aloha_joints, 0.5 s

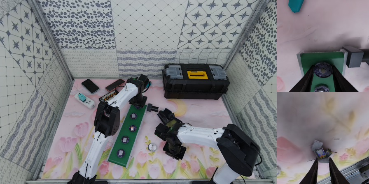R joints 48 96 51 -54 3 80, 155 -137 19, -9 -14 -99, -52 -84 16, 24. L joints -30 144 133 -70 -3 -8, 463 54 54, 15 -6 -99, -35 -94 0, 42. Camera -111 59 887, 64 0 -77, 0 -100 0
[-0.517, 2.509, 2.328, -1.226, -0.044, -0.143, 0.48, 0.829, 1.675, 0.896, -0.941, 0.045, 1.394, 0.27]

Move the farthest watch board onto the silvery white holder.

[-0.514, 2.512, 2.363, -1.262, -0.043, -0.143, 0.37, 0.819, 1.598, 0.960, -1.075, 0.048, 1.336, 0.19]
